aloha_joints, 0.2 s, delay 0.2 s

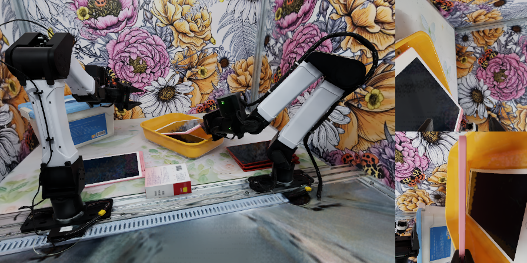R joints 50 64 11 34 28 92, 257 -116 116, 89 35 -28, -21 -23 -95, 5. L joints -6 96 55 22 54 -65, 415 117 203, 45 -87 -20, -6 -25 97, 50. Camera -489 86 411, 90 -22 -39, -23 -97 0
[-0.113, 1.679, 0.962, 0.384, 0.940, -1.133, 0.54, 0.866, 1.116, 0.194, 0.591, 0.483, 1.598, 0.05]

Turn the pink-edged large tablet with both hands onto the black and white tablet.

[-0.128, 1.742, 0.696, 1.038, 1.049, -1.577, 0.60, 0.854, 1.267, 0.260, 0.883, 0.517, 1.576, 0.00]
